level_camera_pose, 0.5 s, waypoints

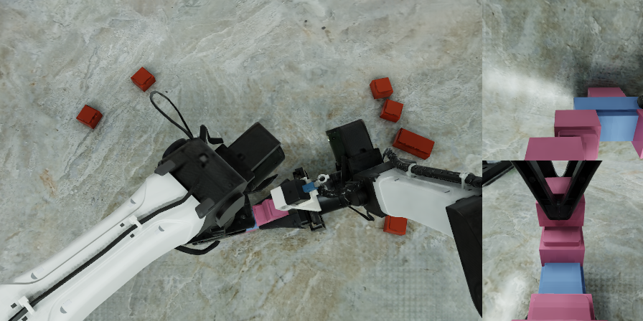R 38 706 122, -92 30 -25, -26 2 96, 31. L -39 654 99, -1 100 -2, 97 1 25, 31. Camera 742, 0 96 29, 100 0 0
R510676280408530475474502596031 L490664275499600498597501525031

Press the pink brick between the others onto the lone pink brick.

R510676280408531475474502597000 L490665275499600498597501526000
